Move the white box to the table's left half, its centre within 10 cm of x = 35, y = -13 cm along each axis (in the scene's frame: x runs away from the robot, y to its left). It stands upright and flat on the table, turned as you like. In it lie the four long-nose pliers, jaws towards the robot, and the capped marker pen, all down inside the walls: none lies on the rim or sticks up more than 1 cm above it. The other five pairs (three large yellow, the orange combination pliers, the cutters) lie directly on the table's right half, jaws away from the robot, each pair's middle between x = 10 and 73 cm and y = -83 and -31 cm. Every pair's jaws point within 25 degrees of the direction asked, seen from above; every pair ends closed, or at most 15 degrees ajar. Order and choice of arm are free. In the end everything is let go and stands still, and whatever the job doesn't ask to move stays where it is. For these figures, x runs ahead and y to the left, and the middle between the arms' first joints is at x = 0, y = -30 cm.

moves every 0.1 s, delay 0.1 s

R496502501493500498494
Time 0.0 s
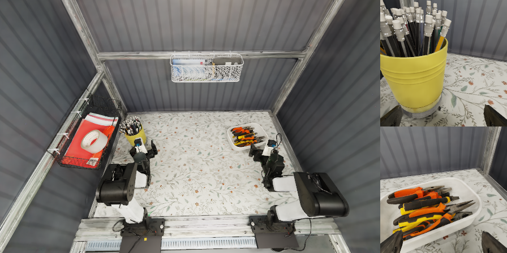C551 R603691370508523597599509489089 L434690373475516595597496526089

R491505502487500497494
R484499507481499495487
R480495511477499493490
R480500509472499492485
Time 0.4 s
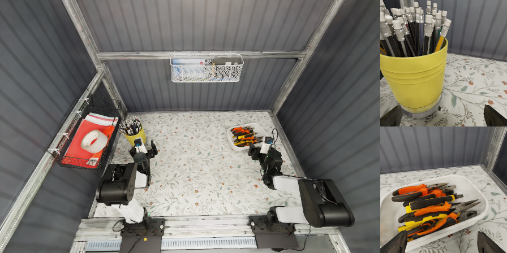C551 R599688372507531595599506491077 L434690373475516595597496526089

R481508504467500491490
R482515500465500490487
R482516498465499490491
R483519498465498491488
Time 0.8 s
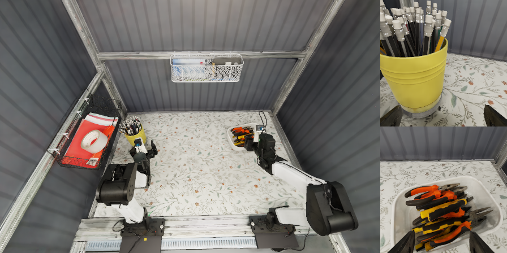C551 R590683378506551586600498494059 L434690373475516595597496526089

R483519496465498491493
R483517496466497492491
R481516496467497493494
R482517495467496493492
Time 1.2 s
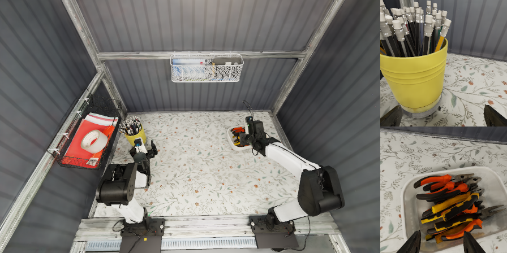C551 R582685383507573568599489502046 L434690373475516595597496526089

R481519493467496494495
R480520492467495494495
R480520490467495495500
R487517486474496497500
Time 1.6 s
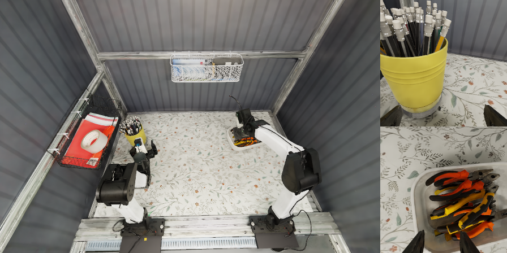C551 R575688388508588547598485510038 L434690373475516595597496526089

R489515483476496498500
R490513482477496498500
R487510489478496498500
R489510488481496498500
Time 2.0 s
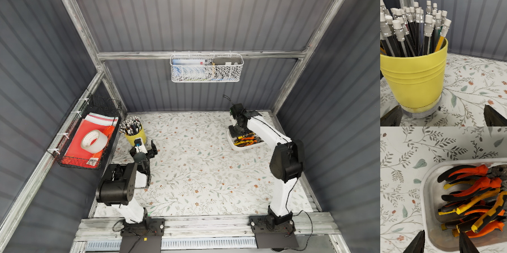C551 R570691389509595529598486517038 L434690373475516595597496526089

R492510484483496498494
R494509484485497498494
R494507488486497499500
R493507491487497499500
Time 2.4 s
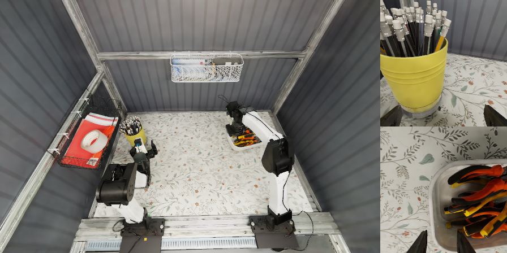C551 R568692389509598520597487520032 L434690373475516595597496526089

R492507491487496499500
R494507488488497498500
R496506486489497498500
R499505484491498498500
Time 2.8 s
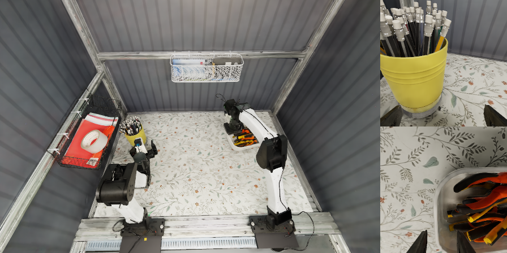C551 R566693391509599514597488522032 L434690373475516595597496526089

R500504486492498499500
R500504488494499499500
R499504489494499499500
R499503491495499499500
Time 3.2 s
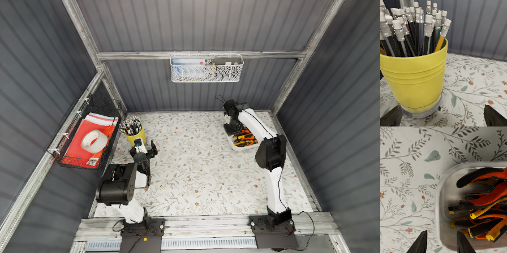C551 R566693389509599512597488523032 L434690373475516595597496526089

R499503494496499500500
R500502497
hold
hold
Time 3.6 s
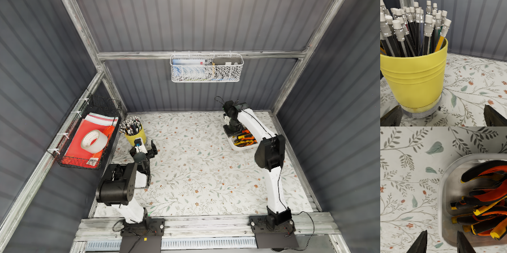C551 R566694387509599507596489525032 L434690373475516595597496526089

hold
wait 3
R499508504503501500500
R497517507506501501500
R498528505505500501500
